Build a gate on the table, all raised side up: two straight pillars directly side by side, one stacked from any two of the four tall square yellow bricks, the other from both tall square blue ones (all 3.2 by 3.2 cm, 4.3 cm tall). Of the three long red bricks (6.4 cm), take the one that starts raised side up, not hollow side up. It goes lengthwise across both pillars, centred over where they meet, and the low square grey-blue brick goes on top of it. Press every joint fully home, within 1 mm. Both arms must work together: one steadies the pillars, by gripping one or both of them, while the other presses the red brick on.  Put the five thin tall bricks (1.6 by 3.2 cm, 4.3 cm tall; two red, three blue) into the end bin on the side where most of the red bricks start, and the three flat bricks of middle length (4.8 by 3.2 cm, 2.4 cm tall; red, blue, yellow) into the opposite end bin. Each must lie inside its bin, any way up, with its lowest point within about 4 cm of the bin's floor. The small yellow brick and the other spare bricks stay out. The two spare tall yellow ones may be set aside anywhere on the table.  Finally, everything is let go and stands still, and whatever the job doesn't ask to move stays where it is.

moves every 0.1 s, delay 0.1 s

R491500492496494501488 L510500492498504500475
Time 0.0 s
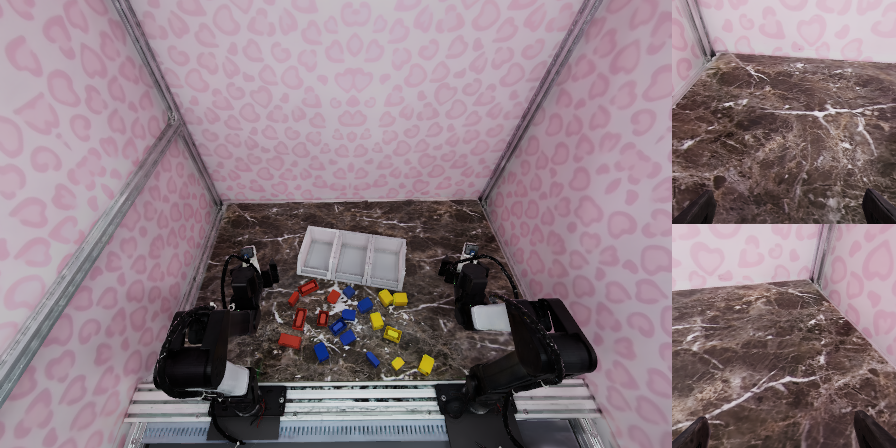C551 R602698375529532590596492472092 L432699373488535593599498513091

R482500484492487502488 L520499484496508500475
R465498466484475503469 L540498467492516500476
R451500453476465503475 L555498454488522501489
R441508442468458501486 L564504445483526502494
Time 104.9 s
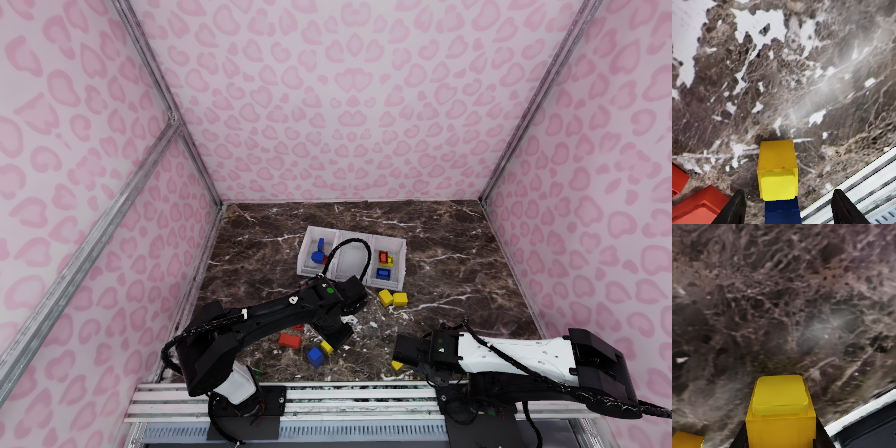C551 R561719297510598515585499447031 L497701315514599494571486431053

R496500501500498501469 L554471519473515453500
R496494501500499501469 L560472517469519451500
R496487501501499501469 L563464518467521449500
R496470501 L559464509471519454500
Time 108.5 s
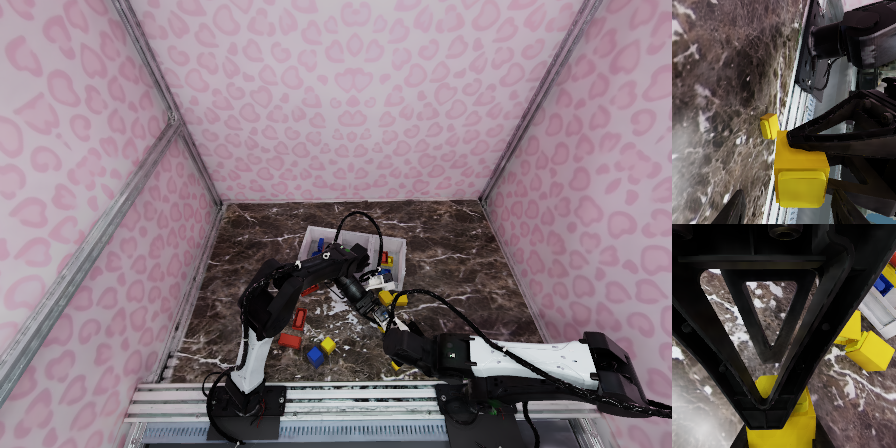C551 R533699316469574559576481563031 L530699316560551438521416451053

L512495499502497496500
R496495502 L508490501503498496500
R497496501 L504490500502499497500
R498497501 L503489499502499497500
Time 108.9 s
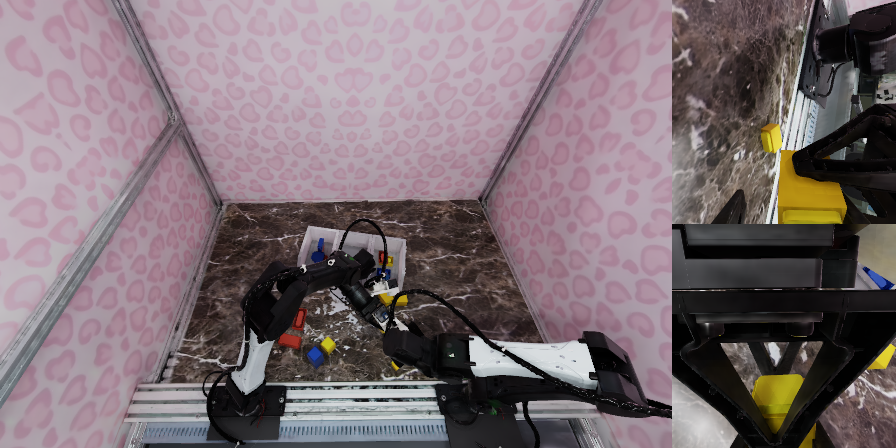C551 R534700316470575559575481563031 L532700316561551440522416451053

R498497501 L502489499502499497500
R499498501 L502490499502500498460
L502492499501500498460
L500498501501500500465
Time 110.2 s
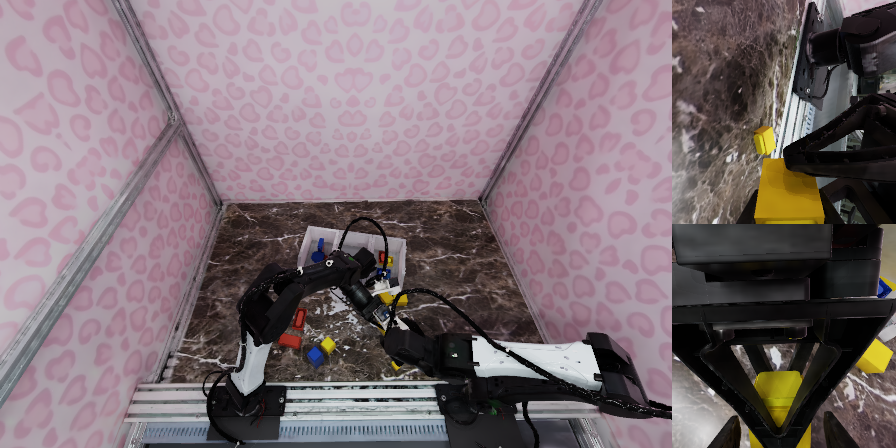C551 R533697315467573559575483564052 L533698316562552441520417448031

R489484464500500510500 L487503514517491516490
R476491456500501518500 L481496515526487523490
R472500461500503519500 L463490508532484531490
R473502471500505519500 L449491502534483536490
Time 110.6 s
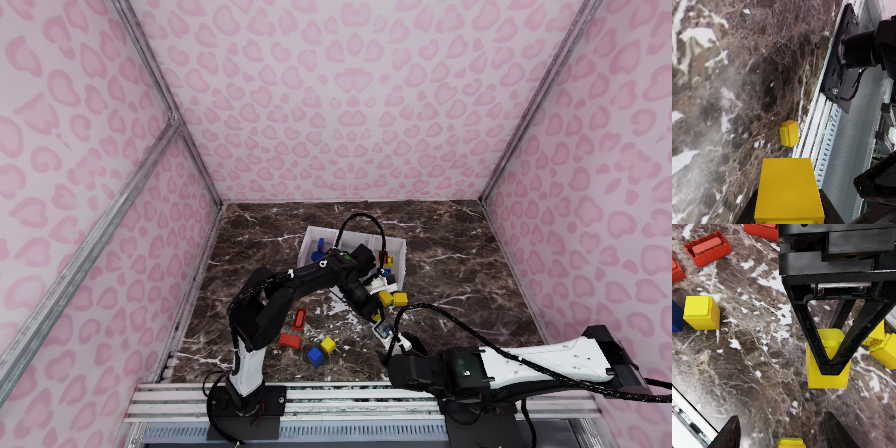C551 R526692300453568556571492570052 L528695320556573460538435435031

R484503488500507514500 L431499492530484539490
R494503497500507509500 L417505489527484541490
R500505502501505504500 L412510486522485539490
R503507502501503501500 L413510484519488537490
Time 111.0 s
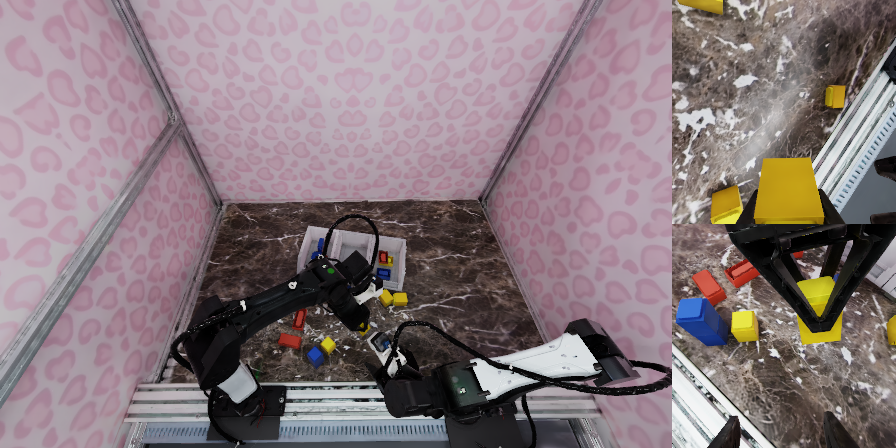C551 R521691297447562558575502566052 L508691314531595491562473426031

R504509501 L433521489512491530490
R505510501 L453532494507493524490
R504508501 L473537500503495518490
R502504501 L486535502501496513490
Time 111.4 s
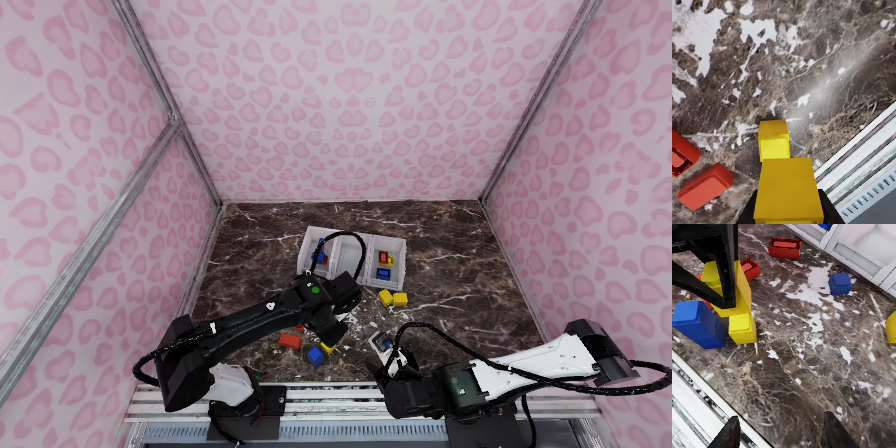C551 R522692297448562559576502565052 L492696310508600501570495428031

L497526503501498507490
L501521501501500504490
L501514500501500503490
L500511501501500503490
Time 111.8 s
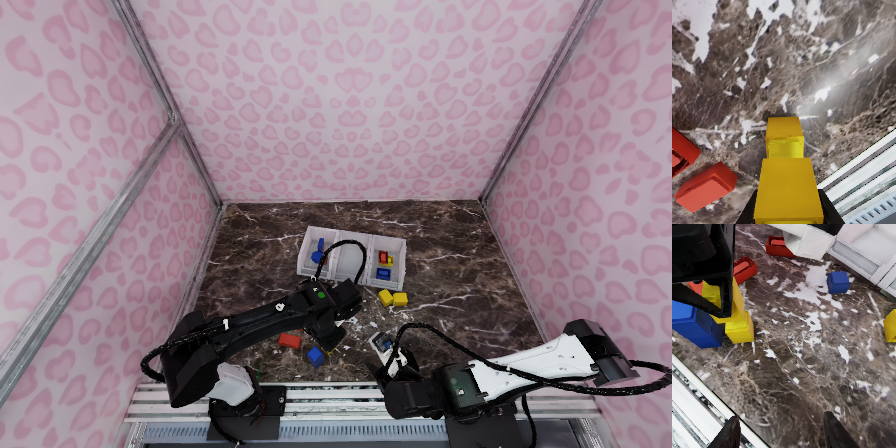C551 R522693297448562559576501565052 L492701310505600501570497428031

L498510502501499503490
L498511502501499504490
L497511501501499504490
L497511501500499504490
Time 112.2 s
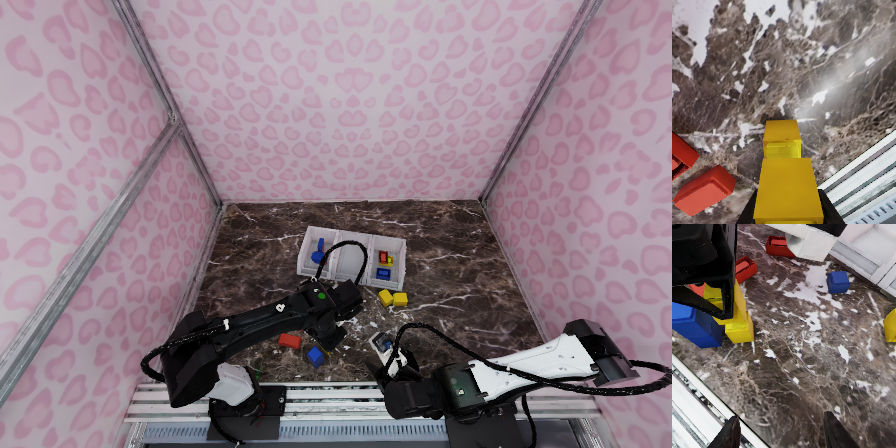C551 R522693297448562559576501565052 L492701310505600502570498428031

L497509500500499503490
L498505501
hold
hold
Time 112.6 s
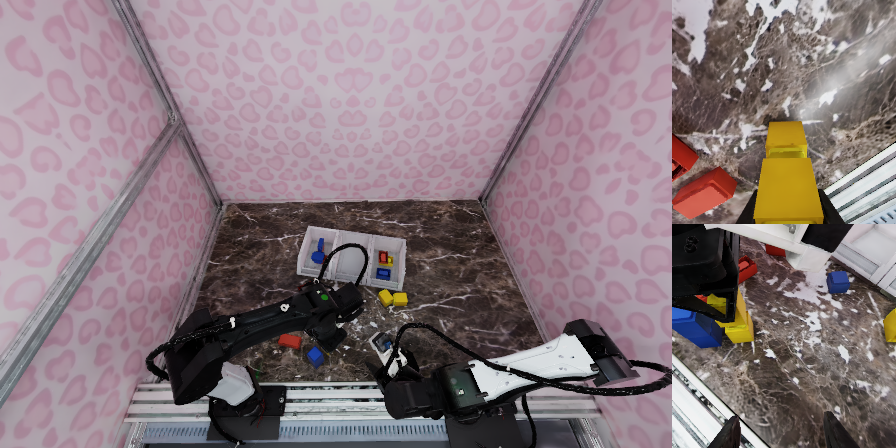C551 R522693297448562559576501565052 L491703310502600502570500429031

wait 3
L500502499
L501503499
L501503499
L501502499
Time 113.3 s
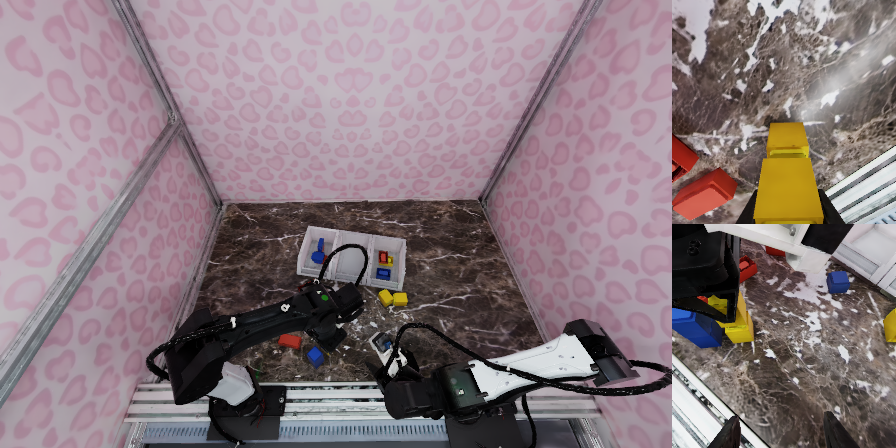C551 R522693297448562559576501565052 L491704310502600502570500429031

hold
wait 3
L500503499499500501490
L499506499498499503490
L499507499498499503490
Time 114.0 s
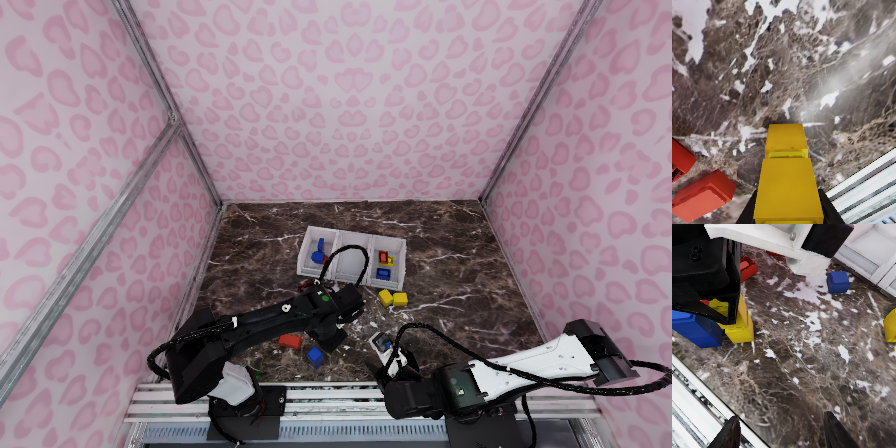C551 R522693297448562559576501565052 L491705310501600501570500429031

L499506499498499503490
L497505498498499503490
L496508497498500504490
L498509497498496502490
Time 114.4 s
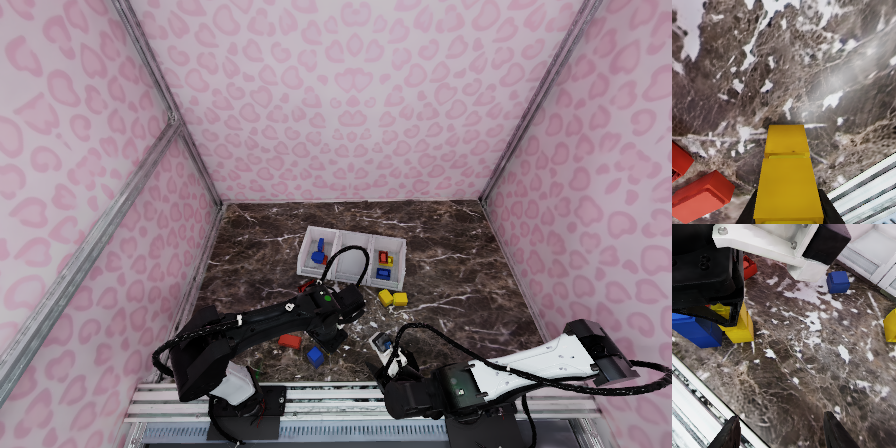C551 R522693297448562559576501565052 L491706310500600501571501430031

L501510497497492501490
L502510497497503501490
L502510497497515500490
L493511499498503505490
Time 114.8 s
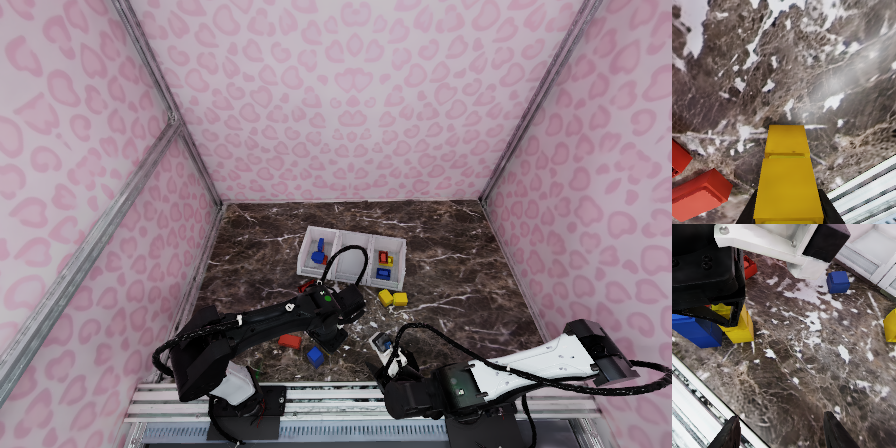C551 R522693297448562559576501565052 L491706310500600501571501430031

L483511499499487509490
L479509493496497510490
L474509487493512512490
L479509484492504510490
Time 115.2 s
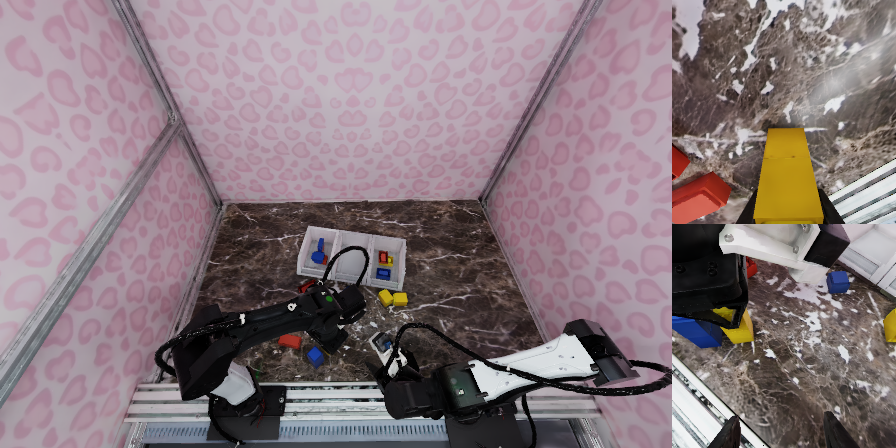C551 R522693297448562559576501565052 L491707310499600501571501430031

L482509481491489509490
L490508484492498505490
L497507487493513501490
L493512490494506504490
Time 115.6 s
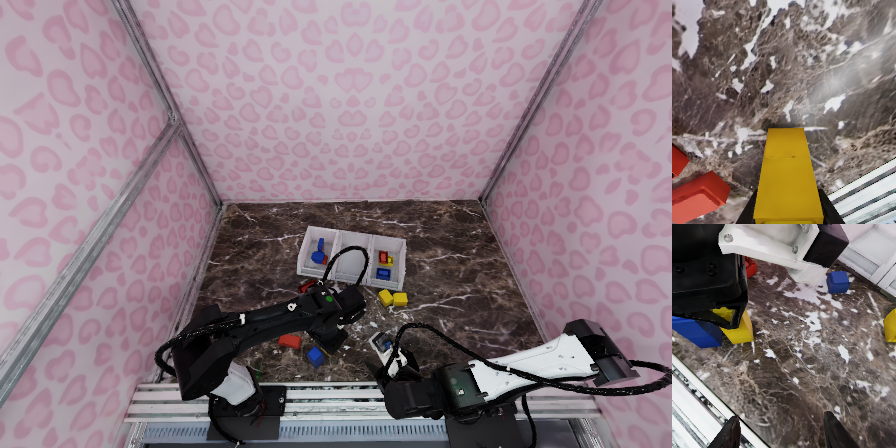C551 R522693297448562559576501565052 L491707310499600500572501430031

L487517493496493508490
L482521490494496509490
L478524487492504510490
L478524487492504510490
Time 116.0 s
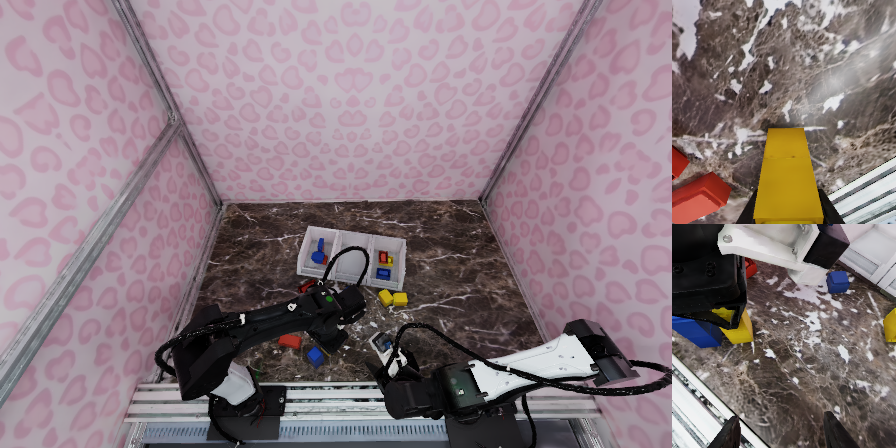C551 R522693297448562559576501565052 L491707310499600500572501431031

L480523488493502509490
L488514491495501506490
L495506496498501502490
L495506496497501502490
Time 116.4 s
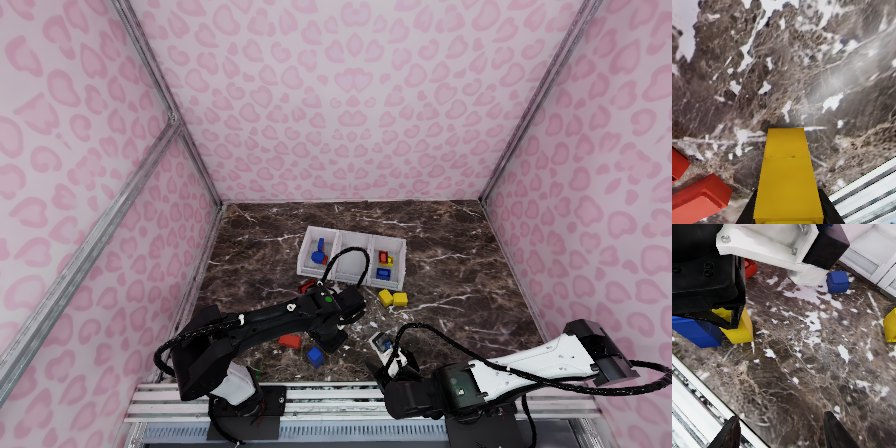C551 R522693297448562559576501565052 L491707310500600501571500430031

L493508495497500503490
L493508495497500503490
L493508495497500503490
L492508495497500503490
L492508495497500503490
L493508495497501503490
L493508495497501503490
L493508495497500503490
L492508495497500503490
L492508495497500503490
L492508495497500503490
L493508495497501503490
L496497498498500502490
L500487500500500500490
L498488498
L498488496500501499490
L497491494501501498490
L496491493501502497490
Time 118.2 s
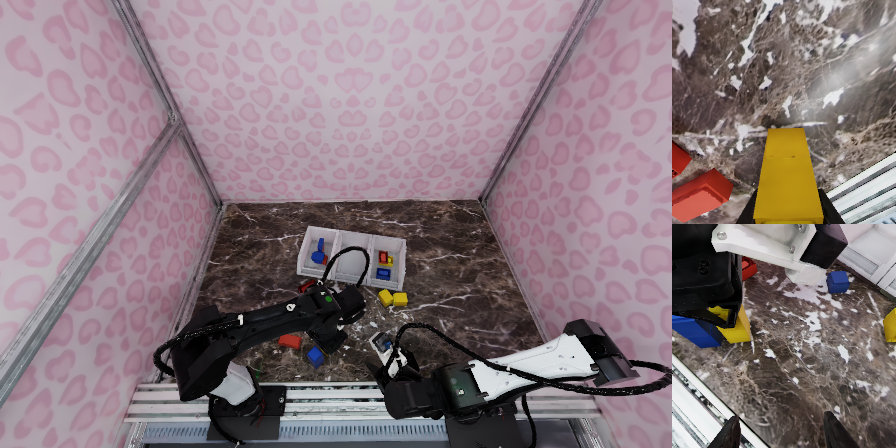C551 R522693297448562559576501565052 L491706309499600500571501429031

L494496493501501497490
L494501494
L497501496
L501498498
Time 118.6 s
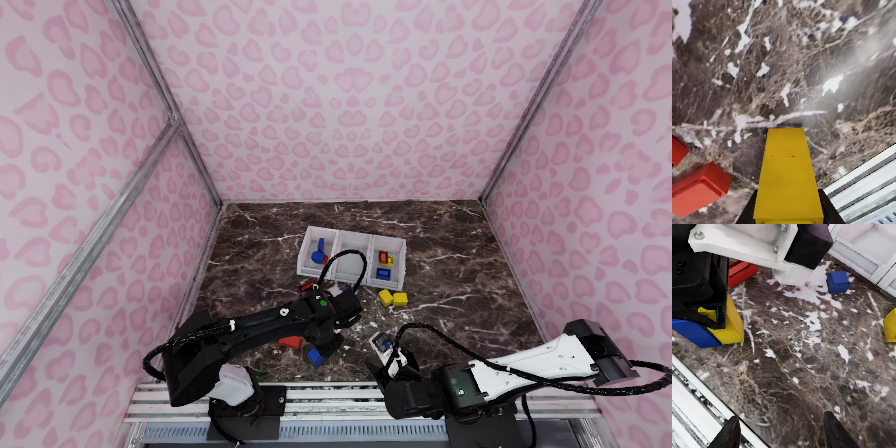C551 R522693297448562559576501565052 L489707307499600500570501429031

L503495500
L503495500
L502495500
L502495500
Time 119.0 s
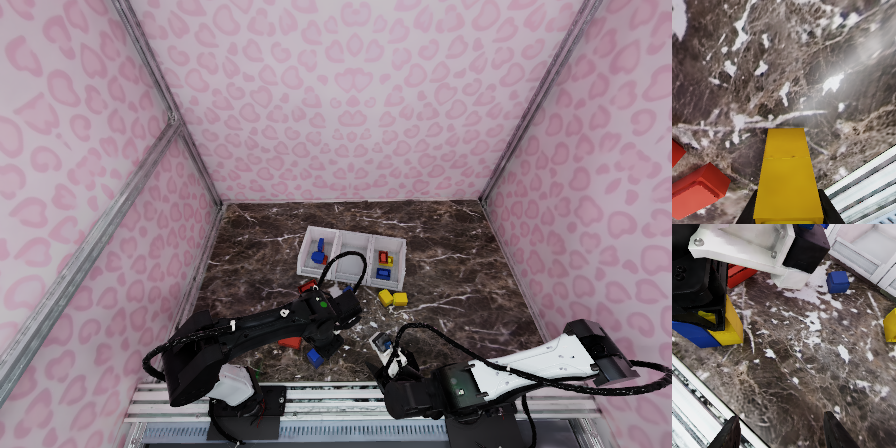C551 R522693297448562559576501565052 L489706307500600501570500429031

L501495500
L501497500
hold
hold
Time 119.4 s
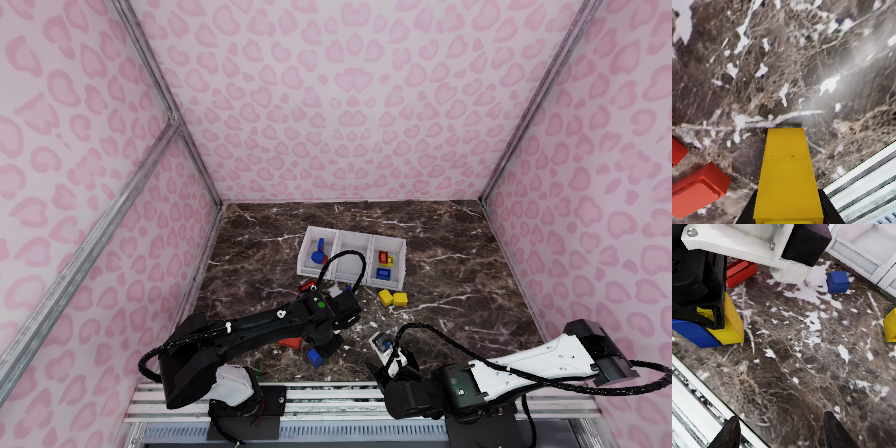C551 R522693297448562559576501565052 L489705307502600502570500429031

hold
R490503498504500503538 L500500498
R479506497508499506538 L499500497
R458511494516497514521 L497506496497500503490
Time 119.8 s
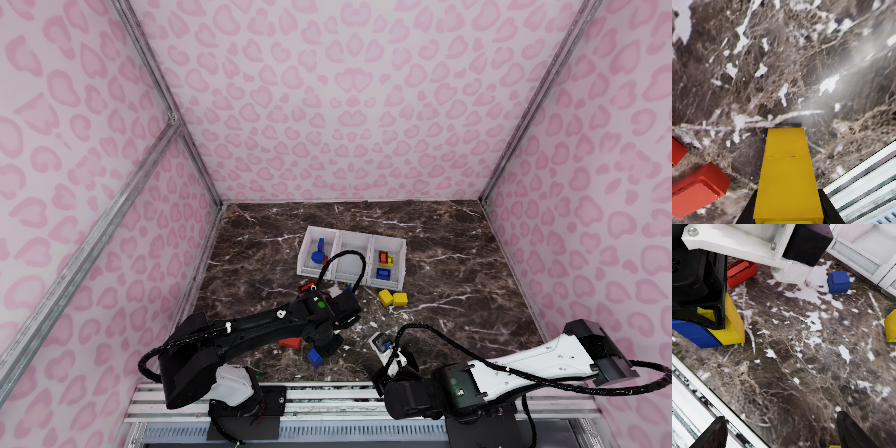C551 R520694297448561560575501566089 L489705307502600502570500429031

R441510493522496521500 L496513496496500506490
R432505494524495528500 L496513496496500506518
R427495494523495534500 L496511497497500505518
R437490498518497533500 L492504492499500502516
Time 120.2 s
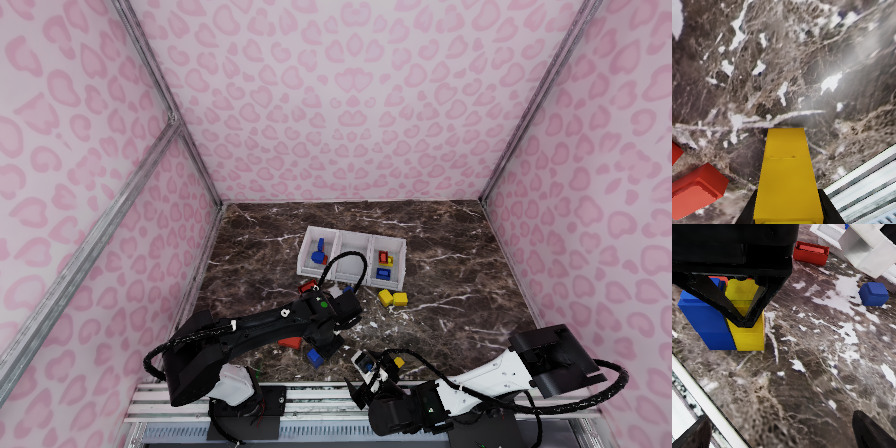C551 R507706295439546565570492571090 L489707306500600500570500429047

R449495501514498529500 L487500487500500500500
R463502505510500523500 L488499488
R474504508506501519500 L493497494
R482495509503502517500 L497500498499500501472
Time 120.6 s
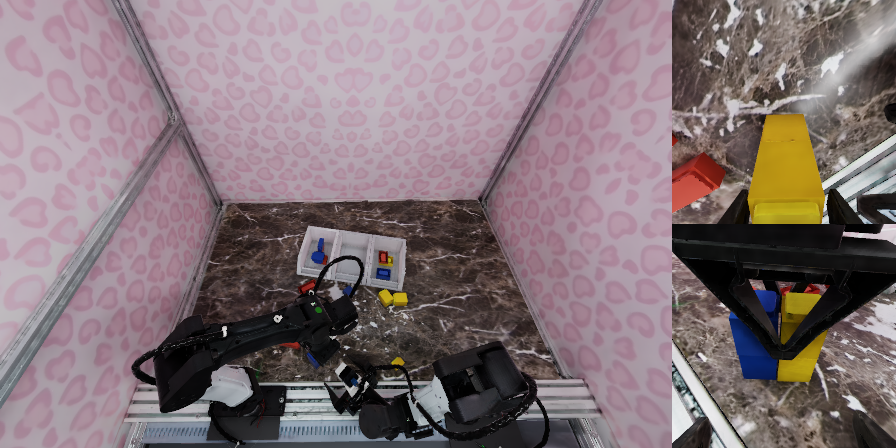C551 R497715294432531566568492573090 L487706304502600501570499428048

R484489507501502516500 L496503498498500503472
R487487503500501513500 L496503498498500503485
R489488502500501510500 L496503498498500503490
R492489501499501508500 L497503498499500502490
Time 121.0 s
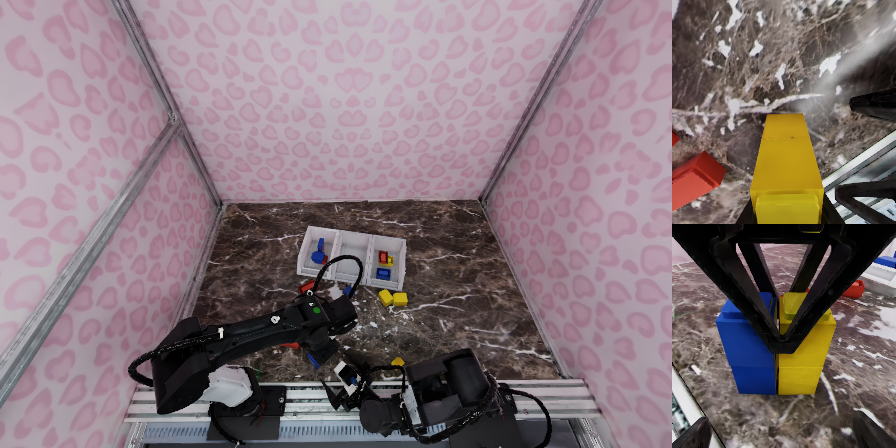C551 R494714296430524567569497573090 L487706304502600501570499428031

R493491501499501506500 L497503498499500502490
R494493501499501505500 L497503498499500502519
R494493501499501505500 L497503498499500502519
R495494501500501504500 L498502498499500502514
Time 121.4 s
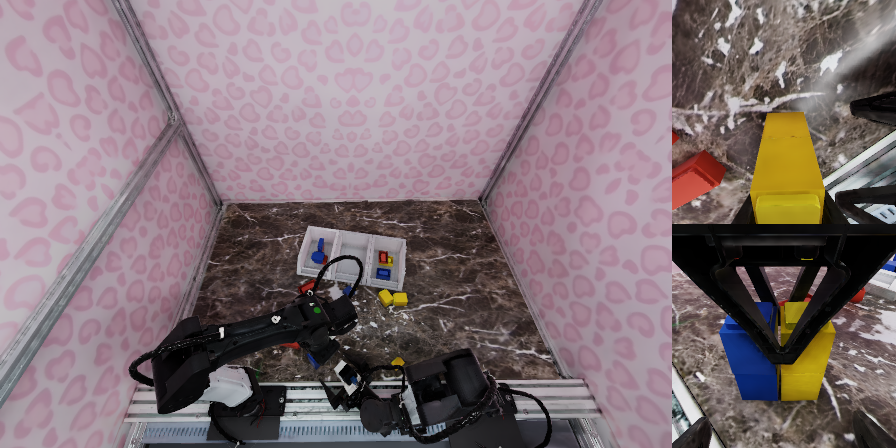C551 R493712296430522567569499572090 L486707303499600499570500428049

R497497500
hold
hold
L501497501
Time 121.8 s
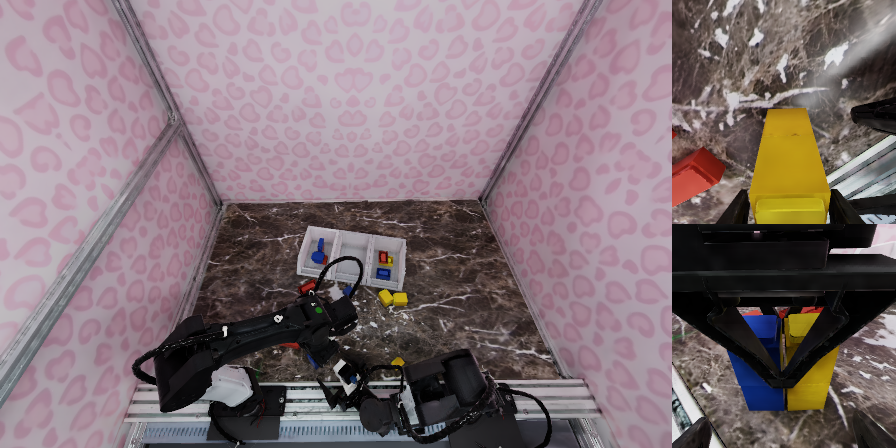C551 R492712296429521568569501572090 L486707303499600499570500429049

L501496501
L501485501
L501474501
L496459506501495498538
